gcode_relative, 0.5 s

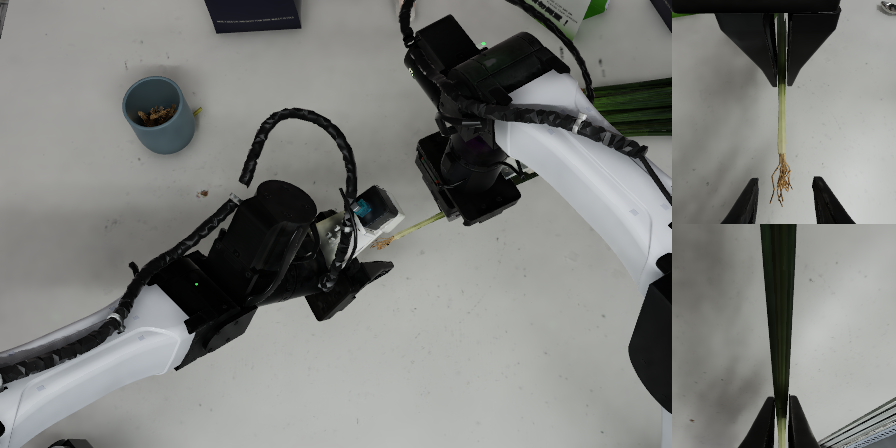R 322 -73 110, -8 11 -99, -87 -50 1, 6. L 268 13 107, 38 -67 -64, -86 -50 1, 40. Camera 12 -1 876, 35 7 -93, 4 -100 -6

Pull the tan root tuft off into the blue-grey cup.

T1 G91 G1 X0.7 Y-0.2 Z0.0 A0.0 B0.0 C0.0 S4.5
T2 G91 G1 X0.0 Y0.4 Z0.8 A-0.1 B0.0 C0.1 S40.4
